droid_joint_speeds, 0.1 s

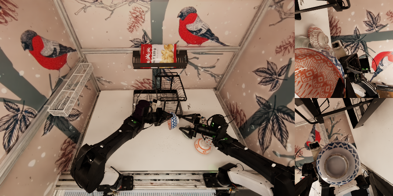R joints 19 59 24 24 -43 96, 260 -93 209, 46 88 -15, -29 -1 -96, 88. L joints -34 79 55 7 44 -71, 275 -19 263, 19 -95 -24, -6 -25 97, 4. Camera -107 112 855, 66 -1 -75, -3 -100 -2

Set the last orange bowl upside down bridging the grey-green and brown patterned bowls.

[0.09, 0.09, 0.06, 0.03, 0.12, -0.01, 0.03, 0.00, 0.00, 0.00, 0.00, 0.00, 0.00, 1.00]
